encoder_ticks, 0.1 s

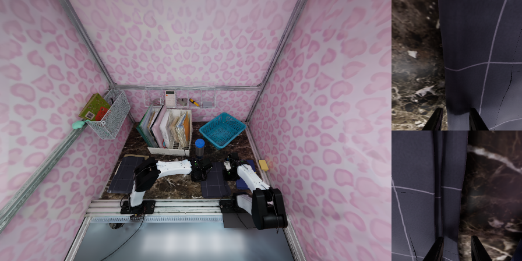R joints 3 67 30 -49 -8 0, 165 -271 25, 6 14 -99, 7 -99 -14, 31. L joints -67 117 83 -44 3 -71, 159 -93 27, 1 -22 -98, 8 -97 22, 30. Camera -120 -58 884, 64 0 -76, -1 -100 -1
2087,2805,2395,1487,1958,2044,31,1291,3384,2996,1548,2087,1235,30

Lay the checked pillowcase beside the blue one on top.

2090,2812,2382,1521,1961,2053,31,1297,3385,2976,1566,2095,1240,31
